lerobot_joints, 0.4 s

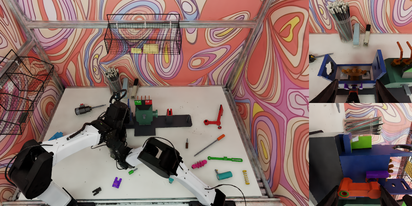R joints 62 145 86 57 61 -85, 401 122 84, 100 0 -2, 2 -5 100, 60. L joints -37 93 62 -4 -32 -19, 416 111 177, 87 2 -49, 1 -100 -2, 59. Camera -129 -56 880, 64 0 -77, -1 -100 0
{"right_j1.pos": 61.7, "right_j2.pos": 144.6, "right_j3.pos": 85.7, "right_j4.pos": 56.7, "right_j5.pos": 61.1, "right_j6.pos": -85.4, "right_grip.pos": 65, "left_j1.pos": -36.6, "left_j2.pos": 92.5, "left_j3.pos": 61.7, "left_j4.pos": -4.1, "left_j5.pos": -32.2, "left_j6.pos": -18.6, "left_grip.pos": 63}

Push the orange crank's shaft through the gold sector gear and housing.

{"right_j1.pos": 61.7, "right_j2.pos": 144.6, "right_j3.pos": 85.7, "right_j4.pos": 56.7, "right_j5.pos": 61.1, "right_j6.pos": -85.4, "right_grip.pos": 52, "left_j1.pos": -37.3, "left_j2.pos": 91.3, "left_j3.pos": 61.5, "left_j4.pos": -7.2, "left_j5.pos": -34.3, "left_j6.pos": -19.6, "left_grip.pos": 65}
